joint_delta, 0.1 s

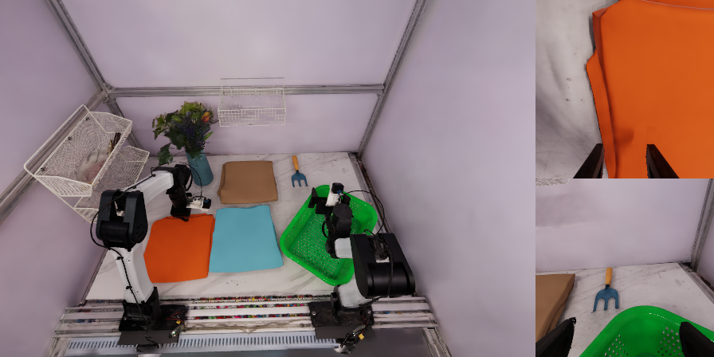R joints 0 85 18 62 1 6, 388 -303 160, 100 -2 -9, -2 -100 -9, 92. L joints -6 116 86 -62 0 81, 365 267 42, -4 1 -100, -100 -5 4, 37. Camera -137 -67 864, 65 -1 -76, -2 -100 0

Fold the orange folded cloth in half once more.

L496508469558499487499
